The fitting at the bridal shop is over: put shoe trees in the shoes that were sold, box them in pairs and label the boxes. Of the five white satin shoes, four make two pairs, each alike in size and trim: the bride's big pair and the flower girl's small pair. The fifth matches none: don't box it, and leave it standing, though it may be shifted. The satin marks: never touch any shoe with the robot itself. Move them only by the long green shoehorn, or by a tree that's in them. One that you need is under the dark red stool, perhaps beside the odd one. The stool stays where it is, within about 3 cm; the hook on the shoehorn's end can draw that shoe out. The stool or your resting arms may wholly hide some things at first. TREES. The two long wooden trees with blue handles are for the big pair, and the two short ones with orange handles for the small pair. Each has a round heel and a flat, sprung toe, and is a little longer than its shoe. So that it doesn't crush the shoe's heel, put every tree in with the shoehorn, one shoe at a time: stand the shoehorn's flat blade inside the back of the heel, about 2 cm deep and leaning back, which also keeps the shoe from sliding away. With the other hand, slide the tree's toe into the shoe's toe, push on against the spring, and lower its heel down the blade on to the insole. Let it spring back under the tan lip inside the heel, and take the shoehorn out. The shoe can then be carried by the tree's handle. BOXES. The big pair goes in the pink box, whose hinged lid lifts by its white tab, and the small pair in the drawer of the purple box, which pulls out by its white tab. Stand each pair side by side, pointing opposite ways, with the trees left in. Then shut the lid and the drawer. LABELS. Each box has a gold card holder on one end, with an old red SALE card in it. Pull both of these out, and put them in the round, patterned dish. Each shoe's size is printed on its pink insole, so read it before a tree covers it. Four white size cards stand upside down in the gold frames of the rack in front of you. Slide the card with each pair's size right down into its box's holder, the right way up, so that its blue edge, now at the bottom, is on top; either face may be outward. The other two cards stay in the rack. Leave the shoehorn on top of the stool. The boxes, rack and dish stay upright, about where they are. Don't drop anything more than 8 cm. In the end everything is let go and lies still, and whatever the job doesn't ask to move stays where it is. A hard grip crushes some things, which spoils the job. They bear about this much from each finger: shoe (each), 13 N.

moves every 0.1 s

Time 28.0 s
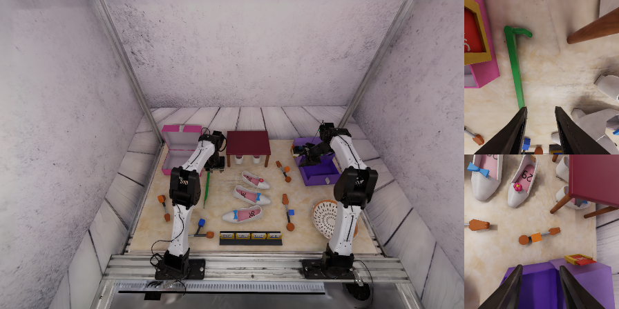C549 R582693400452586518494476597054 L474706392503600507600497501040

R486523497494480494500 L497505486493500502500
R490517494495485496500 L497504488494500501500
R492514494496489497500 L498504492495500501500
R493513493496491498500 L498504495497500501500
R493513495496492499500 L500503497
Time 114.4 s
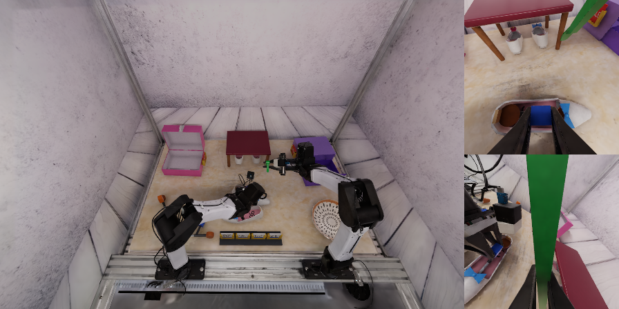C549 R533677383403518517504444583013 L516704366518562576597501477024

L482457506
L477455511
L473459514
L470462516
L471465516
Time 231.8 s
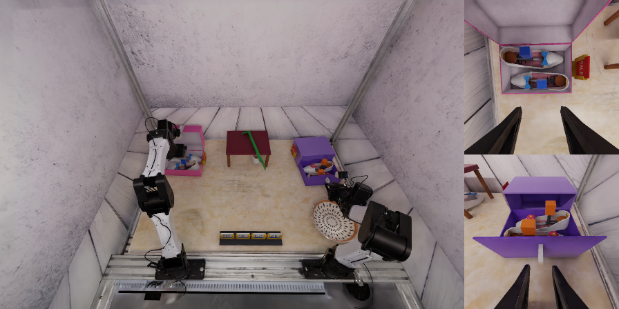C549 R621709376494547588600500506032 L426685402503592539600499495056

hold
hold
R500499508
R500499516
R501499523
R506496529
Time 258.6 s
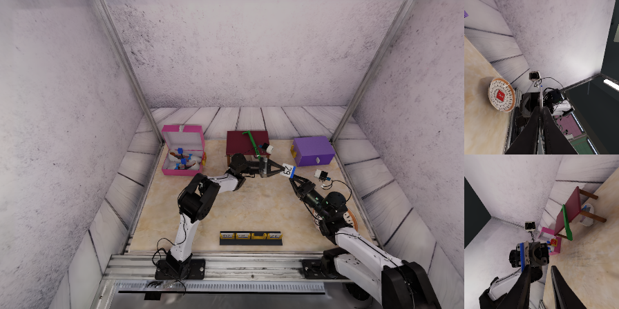C549 R558667360441495581522595522029 L552662364597484480479407470002

R500471509510504502500
R500471508510504502500
R502470506511504502500
R503470504512504502500
R503470503512504502500
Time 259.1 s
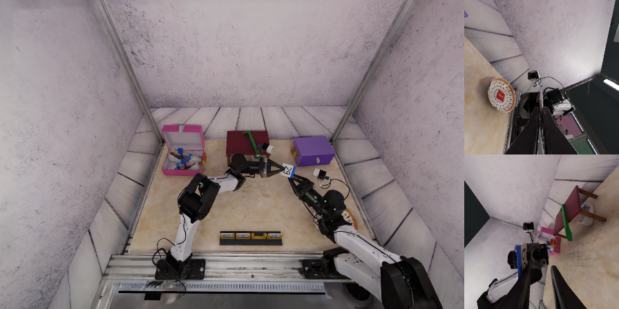C549 R557668361441496581523595521029 L552662364597484481479407470002

R503470503512504502500
R503470503512504502500
R503470503511503502500
R503472502511502502500 L500502499
R502474500510501502500 L500504498
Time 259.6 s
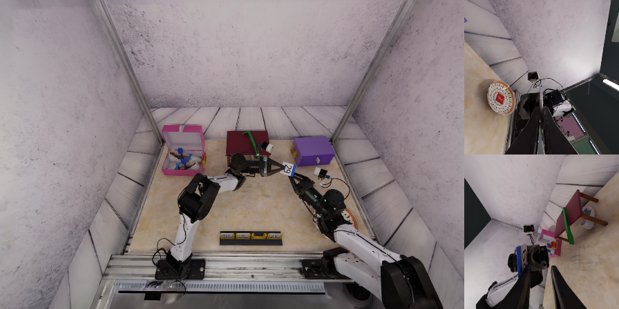C549 R558666362443495582523595522029 L552660364597483482477408468002

R501478499509501502500 L500506498498502503498
R501479499508501502500 L500507498497502503498
R501480498508500502500 L500508498497502503498
R500482498507500502500 L500508498497502503498
R500483498506500502500 L500509498497502503499
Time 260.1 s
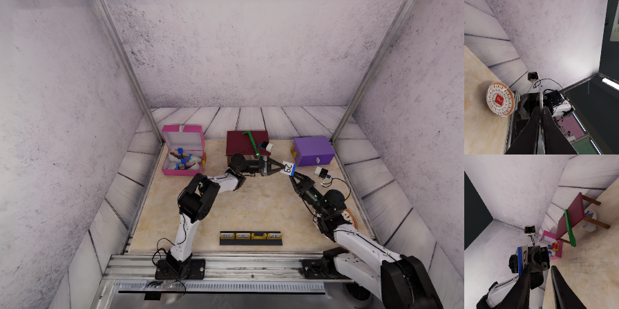C549 R558664362444492583523594525029 L551659364596481482476409466002

R500485498505500502500 L500510498497502504499
R500488498504499501500 L500512498496502504499
R500490498504499501500 L500513498496502505499
R500492498503499501500 L501515498496502505499
R500494499 L501517499495502506499
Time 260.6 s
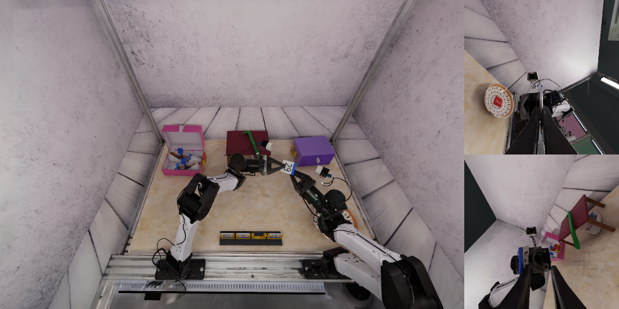C549 R558662362444489582522593528029 L551657364596480482474410465002

R501496499 L501518499495502506499
R501497499 L502519499495502506499
R501498500 L502520499495502506499
R500498499 L502520499495502506499
L501520500495502506499
R503501493 L501520500495502506499
R506504488499499500500 L502520500495502506499
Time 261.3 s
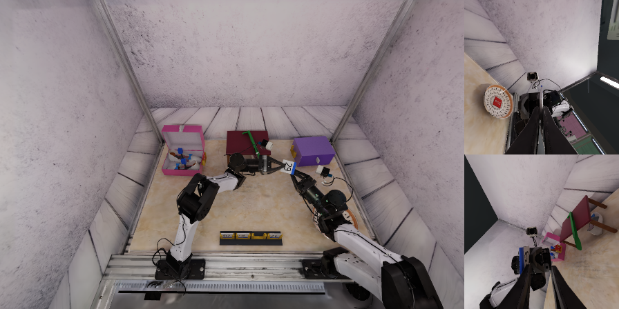C549 R559660362445487582522593530029 L551655364596479482473411463002

R506507486 L502522500494502507499
R504514485496498499500 L503526501493502508499
R500524486493496499500 L504530502491502508499
R500544494485497497500 L503521503494501505499
R500568506475498495500 L500502502
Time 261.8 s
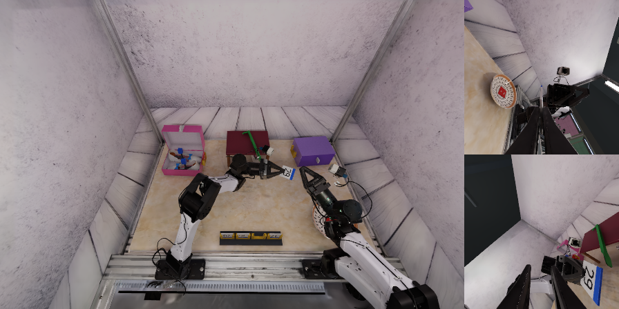C549 R562641352445463575517583553029 L552666364597487479482405474002

R500580514470500494500 L498487500503499497498
R498583517468500494500 L498484499504498496498
R497586520467500494500 L498484500504498496498
R497588522466501494500 L498484499504499496498
R498588523466501494500 L498485500504499496498
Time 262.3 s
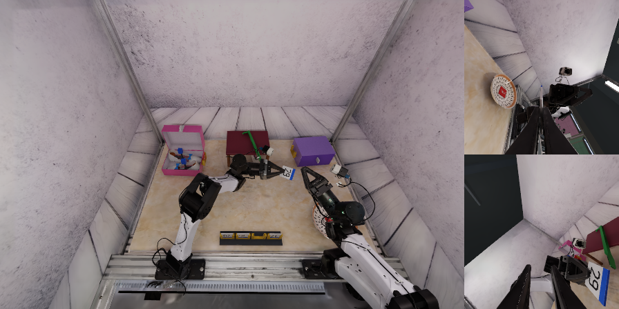C549 R562640350444462573516582555029 L552665363597487479481406473002

R498588523466501494500 L498486500503499497498
R498582520468501495500 L499488500502499497498
R500570514472501495500 L499490500
R502551507479501496500 L499493500
R504534502485501497500 L500497501
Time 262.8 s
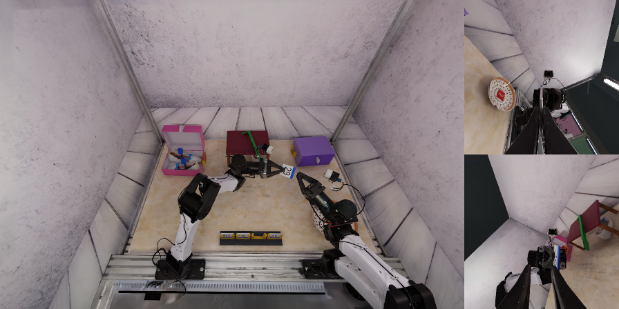C549 R562654354444477579519590540029 L551662363597484480479407470002

R503526501488501498500
R501527503488500498500
R499530505486500498500
R499530506486500498500
R499530506486500498500
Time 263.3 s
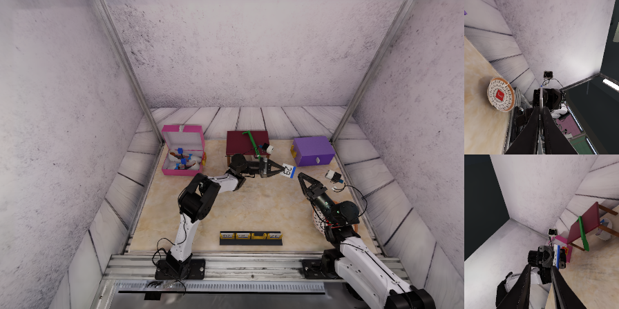C549 R563654353444477580520590540029 L552662363597484480478407470002

R499528505487500498500
R499527505488500498500
R499522504490500498500
R500517503492500499500
R500512502494500499500
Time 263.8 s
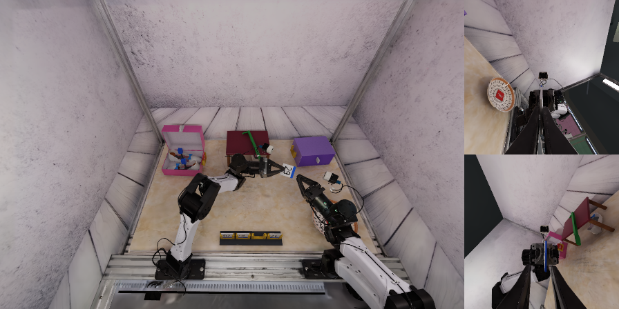C549 R563660354444485581521592532029 L552662363597484480478407470002

R500507501496500499500
R500504501
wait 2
R500497500
R500498500
R500498500
R500497500
R500497500
R500498500
R500498500
R500498500
R500497500
R500498500
R500498500
R497494507502501501500
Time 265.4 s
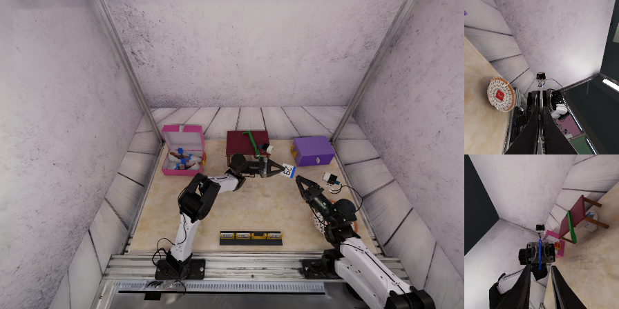C549 R563662354444487582522593529029 L551662363597484480478407470002

R495491512503501501500
R495489512504502501500
R494487511504501501500
R494485508505501501500
R494485508504501501500
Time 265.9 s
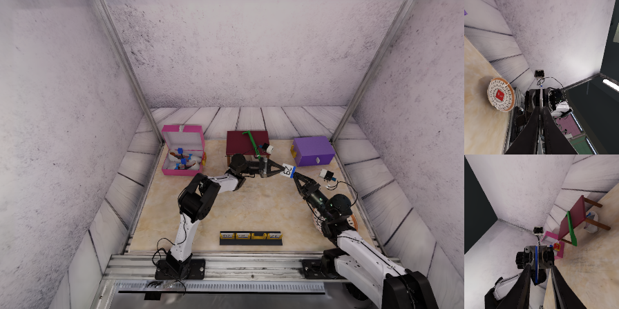C549 R561662358444489582522593528029 L551662363597484480478407470002

R493489508503501501500
R494491507
R496492505
R496492505502500501500
R495492505
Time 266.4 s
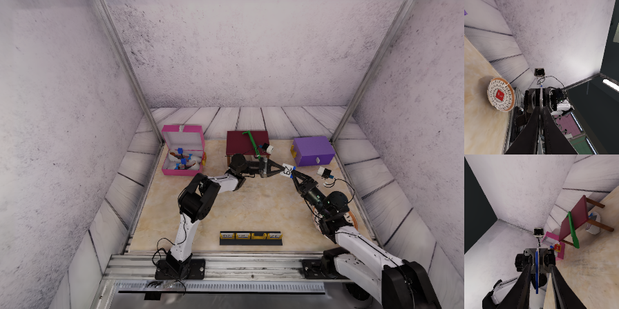C549 R559661361444488582522593528029 L551662363597484480478407470002

R495492504
R496493501
R498492500
R498492500
R498493500
R498493500
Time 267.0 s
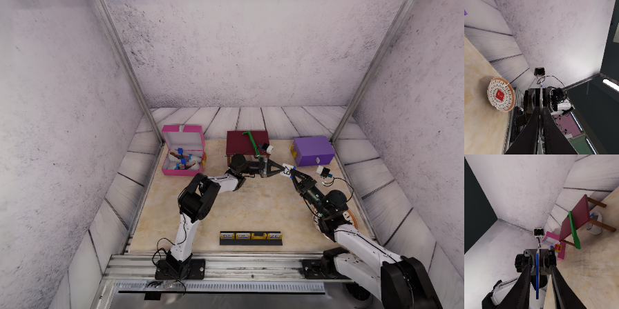C549 R558661362444488582522593529029 L551662363597484480478407470002

R499494500
R500496500
hold
hold
hold
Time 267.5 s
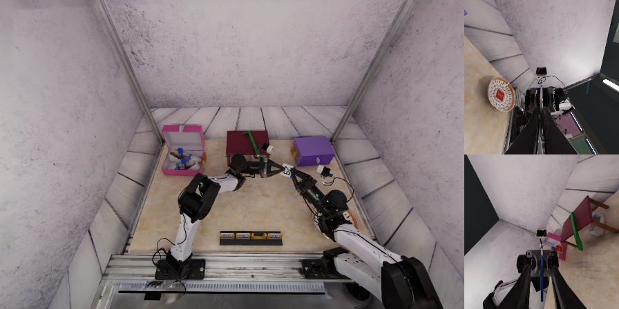C549 R558660362444487582522593530029 L552662364597484480479407471002

hold
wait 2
R499500500500500500471
R499500500500500500471
R500500500500500500488
hold
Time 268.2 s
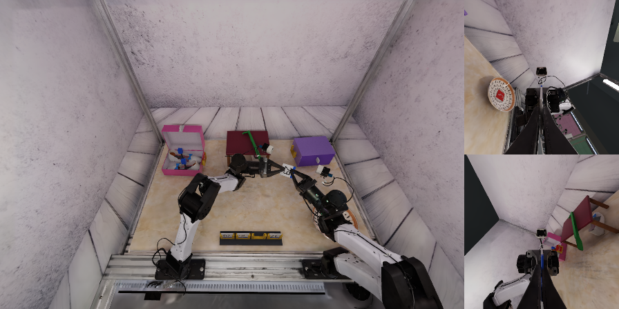C549 R558660362444487582521593530002 L551662364597484480478407470002

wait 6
L500500499500500501525
L500500499500500501525
L500499499500500500517
L500498499
L499498499
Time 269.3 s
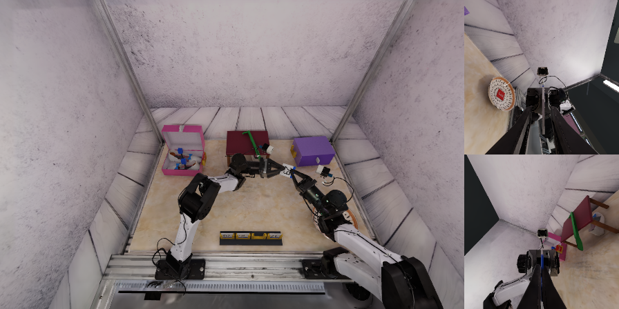C549 R558660362444487582521593530002 L552663364597485480479406471026

L499498499
L499498499
L499498499
L485501501501501500500
L471505503
L458509504501502502500
L464506501500503502500
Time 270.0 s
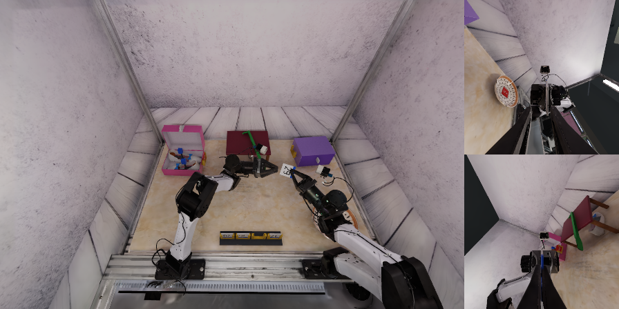C549 R558660362444487582521593530002 L543666367597486482481406471026

R504503511498500493498 L467501504503500505494
R508507522496500487498 L469498507505497509494
R509509524495500486498 L472498506505496510500
R509518527492498482498 L468500512505494514500
R508525528489497479498 L467508515502493518500
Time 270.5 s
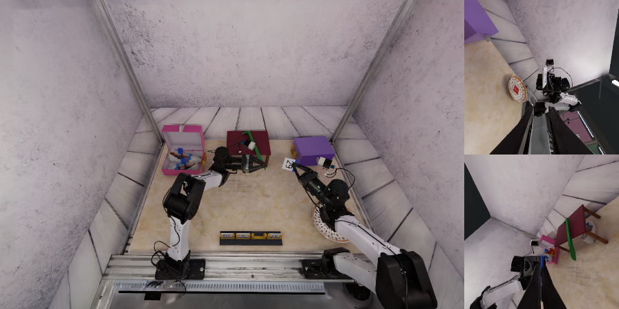C549 R562659370445495583535589528002 L531665373599496488492407464021

R505523522490497483498 L475513510499495516500
R506524523490497482498 L473515511499494518500
R508528524489497480498 L471516512500494520500
R508525521490498483498 L476511508501495516500
R509525522490498482498 L470510509502493518500
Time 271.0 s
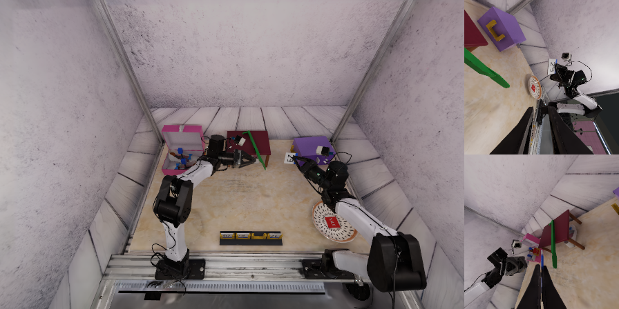C549 R565662382445513583553582523002 L521669381599517500515408463021

R510527523489498480498 L467512507501493520500
R509524520490498484498 L473508505501495516500
R511525522489499482498 L469509508502494517500
R512527523489499480498 L467516509500492520500
R511525520490499484498 L474513506499494516500
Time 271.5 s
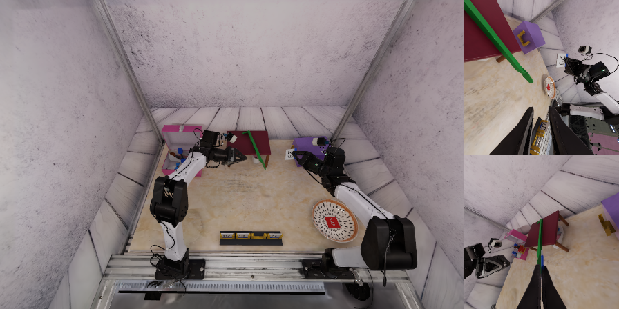C549 R568665392448530580569570519002 L510671387592536511538416461021

R514526522489500482498 L470514510500493518500
R516529522488501480498 L467520512499492520500
R513525519489500483498 L473519509498494516500
R515526520489501482498 L470520512498493518500
R517530521488501480498 L467522513498492519500
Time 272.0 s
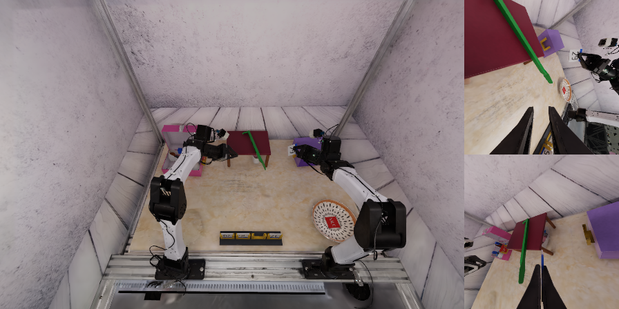C549 R572669403456545578583554515002 L499674393581554523558427463021

R515526518489501484498 L474519511498493516500
R516527520489501482498 L470519512498492517500
R518529520487501480498 L467519514498491519500
R515525517489501483498 L473516512498493516500
R516527518488501482498 L469517514499492517500
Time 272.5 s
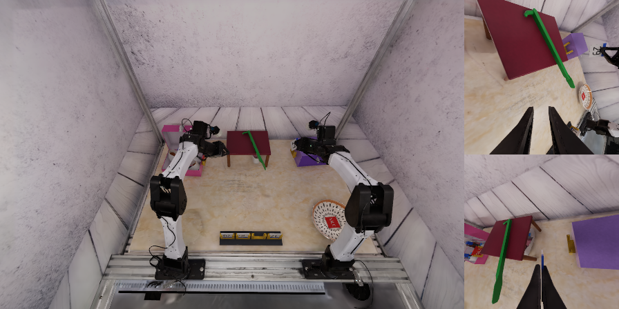C549 R578673414468558575593536512002 L488677400566568533575442468021

R517530518487501480498 L465519514499491519500
R514526516488501484498 L472517511498492516500
R515529517488501482498 L468517514499491517500
R516531516486501480498 L465518515499490519500
R512527514488500484498 L471516512499492516500
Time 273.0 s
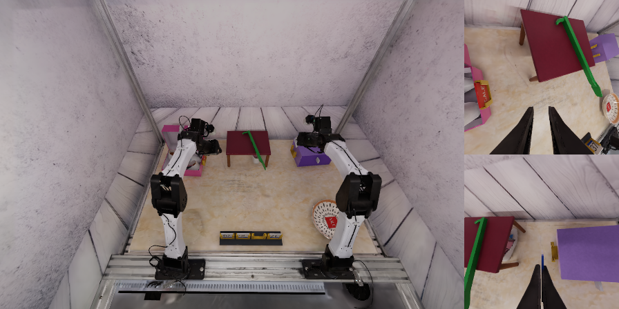C549 R584676426483567572598516509002 L477681407546578542589461476021

R510531514487500484498 L467517514499491517500
R509535513486500483498 L464517515499490519500
R506531510488500487498 L471514513499492516500
R503538507490500491498 L467515514499491517500
R500544502491500495498 L464516514500490518500
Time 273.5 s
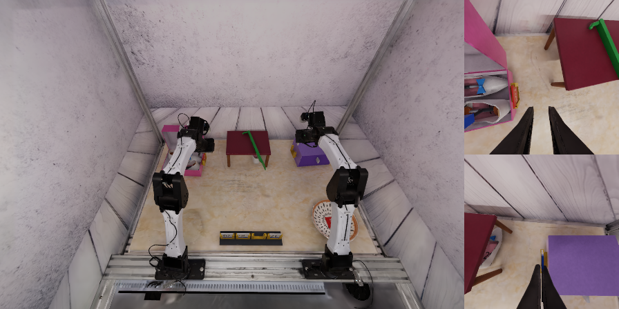C549 R587681433493573568600501509002 L466684414525584548597480485021

R499537503493500497498 L469514512499492516500
R498533502494500498498 L471517513500492515500
R497528499494500499498 L476518513501493513500
R497524497495500500498 L478518512501493511500
R497523496495500500498 L484515509501495508500
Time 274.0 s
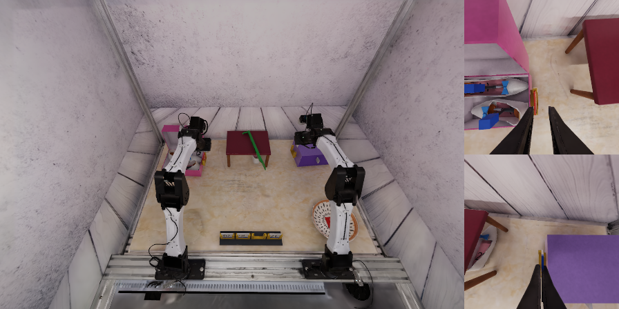C549 R588686434494574567600500509002 L458687419507585552600496493021

R497524496494500500498 L489519504499497505500
R497522495494500500498 L493522501498498503500
R497521496494500500498 L496524499497499502500
R497521496494500500498 L497522499497499501500
R496521496494500500498 L497519499
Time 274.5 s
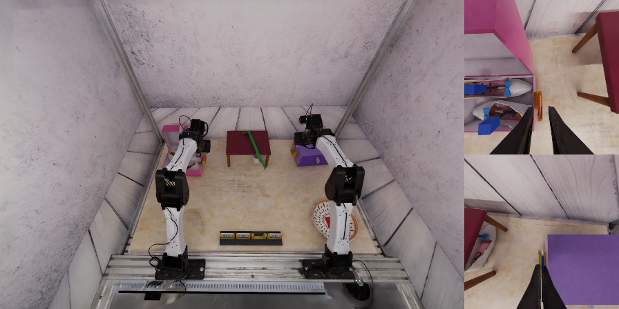C549 R588687434494575566600500509002 L456691420504585553600499494021

R497519495495500500498 L497519498
R497514495496500500498 L497520496496499501500
R498509496497501500498 L497518495496499501500
R500503498 L498513496497499500500
L498513496497500500500
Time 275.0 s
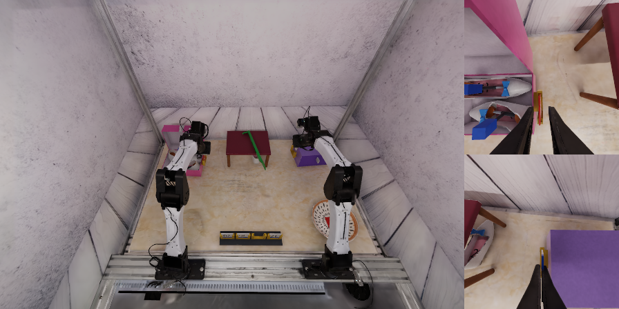C549 R587691433495577563600500509002 L456694420504585552600499494021

L498511496497500500500
L498509497
L498509497
L499509496
L499509496
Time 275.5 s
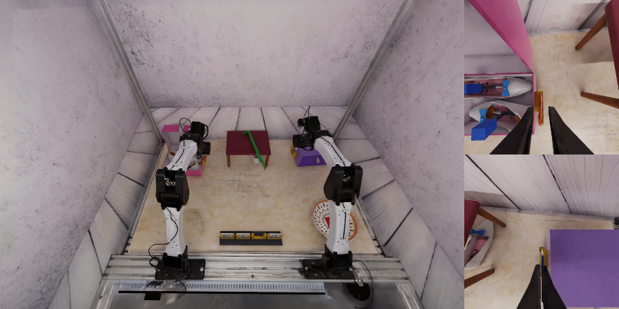C549 R587691433495578563600500509002 L455695419503586551600500494021

L499508497
L500505499
L501503499
L501503499
hold
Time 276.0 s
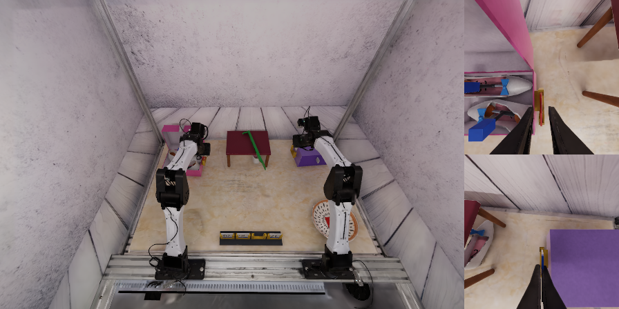C549 R587691433495578563600500508002 L455696419503586550600500495021

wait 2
R500503500
R500505500
R500508500
R500507502
R500501504
R500499503
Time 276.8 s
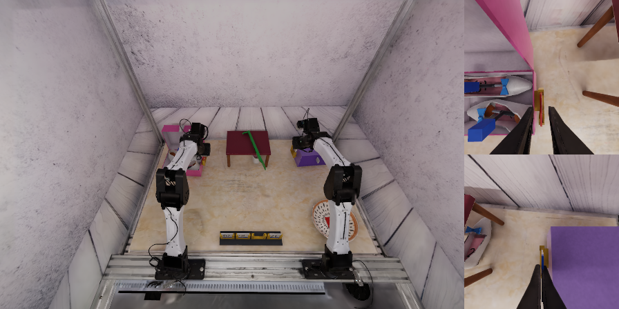C549 R587694433495578562600500508002 L455697419503586550600500495021

R500499502
R500499502
R500498501
R500498501
R500498501
R500498501
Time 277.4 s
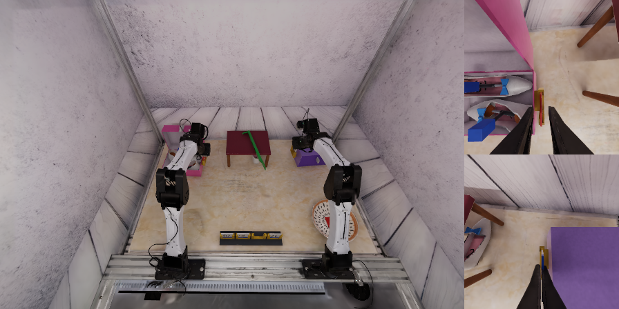C549 R587695433495578562600500508002 L455697419503586550600500495021

R500498501
R500498501
R500498501
R500498501
R500498500
R500498500
R500498500
R500497500
R500497500
R500497500
R500497500
R500497500
R500497500
R500497500
R500497500
R500497500
R500498500
R500498499
R500499498
R501500497
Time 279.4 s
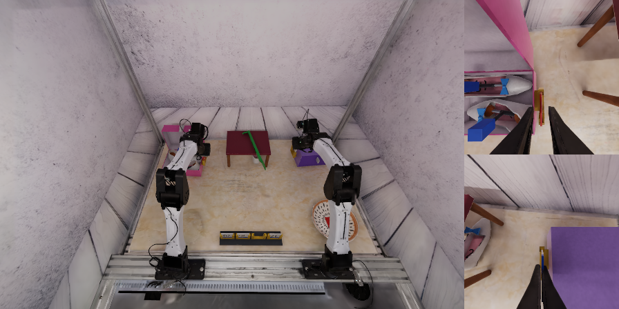C549 R587696433495578562600500508002 L455697419503587550600500495020

R501501497
R500500497
R500499497499500500498
R500499498498500500498
R500499499497500500498
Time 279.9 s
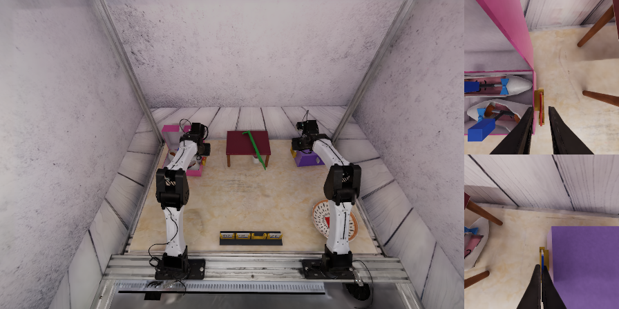C549 R587697433495578562600500508002 L455697419503587550600500495020

R500499499497500500498
hold
R500507499497500500498
R500509498497500500498
R500507500
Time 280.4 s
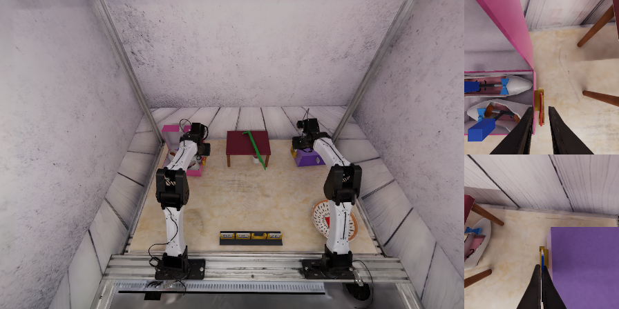C549 R587695433495578562600500508002 L455697419503587550600500495020

R500507500
R500507500
R500506500
R500503499
hold
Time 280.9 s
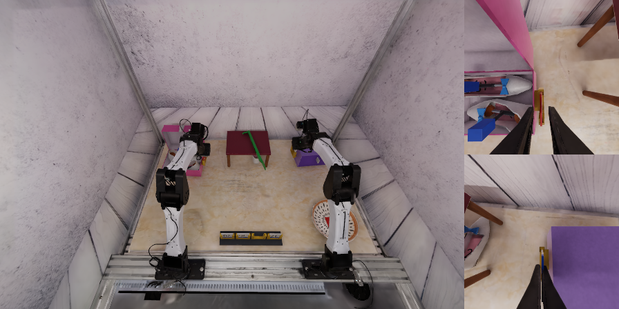C549 R587696433495579561600500508002 L455697419503587550600500495020

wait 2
R500502500498500500498 L500504500
R500504500497500500498 L499509500
R500506500496500500498 L499513501
R500506500496500500498 L500512503
R500506500495500500498 L500508506503500500500
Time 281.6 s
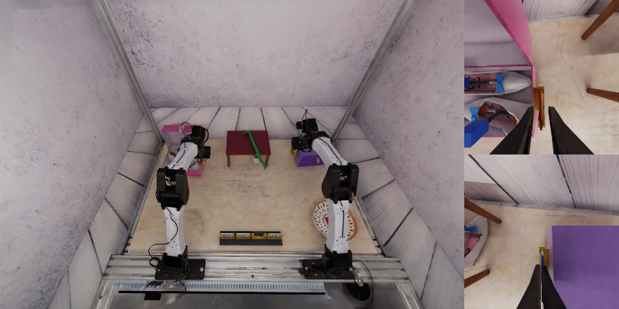C549 R587698434495581558600500508002 L455702417503588547600500495020

R500506500495500499498 L500505507503500500500
R500508499495500499498 L500501507504500500500
R500510499496500499498 L500498507504500500500
R500510500496500500498 L500498505
R500511500496500500498 L500495506503500499500
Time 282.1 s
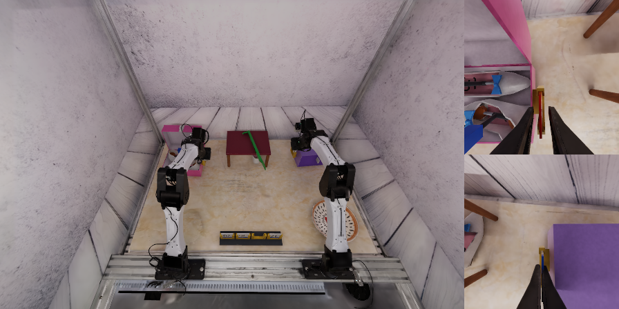C549 R587701434495584554600500508002 L455704418503588548600500495020

R500510499497500500498 L500495505
R500508499 L500495504
R500507500 L500495504
R500510500 L499495503
R500509500 L499496502
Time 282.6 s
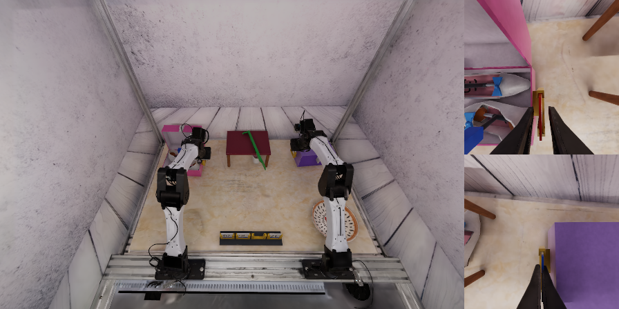C549 R587704434495585552600500508002 L455704418503587549600500495020

R500508500 L499497502
R500506500 L499497501
R500506500 L499497501
R500506500 L499497501
R500506500 L499497501
R500504500 L499497501
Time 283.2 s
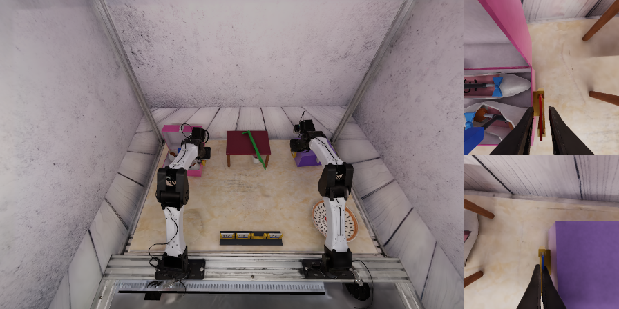C549 R587705434495585552600500508002 L455704419503587549600499495020

R500502500 L500497501
L500497501
L500497501
L501498501
L500498500
